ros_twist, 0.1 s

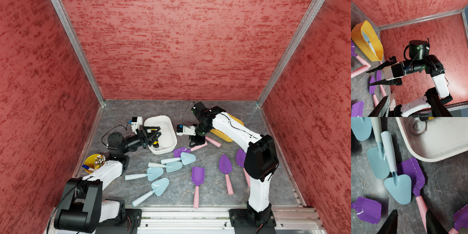R 325 -33 128, -4 37 -93, 100 -6 -7, 33. L 303 130 254, 44 -89 8, -19 -1 98, 51. Camera -125 62 887, 63 -1 -78, 0 -100 2

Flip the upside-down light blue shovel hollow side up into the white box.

right_twist: {linear: {x: -0.095, y: 0.097, z: -0.115}, angular: {x: -0.02, y: -0.04, z: 0.40}}
right_gripper: {position: 0.033}
left_twist: {linear: {x: 0.000, y: 0.000, z: 0.000}, angular: {x: 0.00, y: 0.00, z: 0.00}}
left_gripper: {position: 0.052}
